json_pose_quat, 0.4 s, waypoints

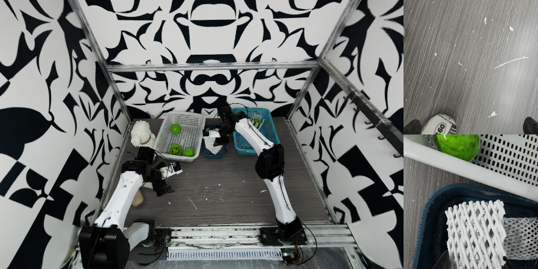R 456 -12 122, 8 46 -88, 98 12 16, 43. L 209 213 144, 17 -47 -87, -94 -33 0, 91. Camera -127 63 907, 63 0 -78, -1 -100 0
{"right": {"position": [0.456, -0.012, 0.122], "rotation": [0.120, -0.628, -0.740, -0.208], "gripper": 0.043}, "left": {"position": [0.209, 0.213, 0.144], "rotation": [0.148, 0.788, -0.559, 0.212], "gripper": 0.091}}

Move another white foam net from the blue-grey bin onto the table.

{"right": {"position": [0.454, -0.014, 0.137], "rotation": [0.122, -0.627, -0.739, -0.213], "gripper": 0.042}, "left": {"gripper": 0.092}}
